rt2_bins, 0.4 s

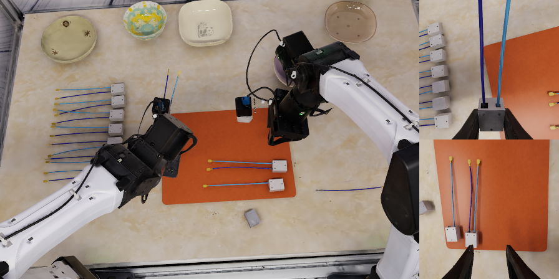R 324 -95 94, -13 33 -94, 99 1 -14, 41. L 285 152 102, 55 5 -84, -13 -98 -14, 24. Camera 6 12 853, 37 4 -93, 1 -100 -4

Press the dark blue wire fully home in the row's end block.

0 115 122 118 110 122 128 145 117 143 129 102 146 178 255
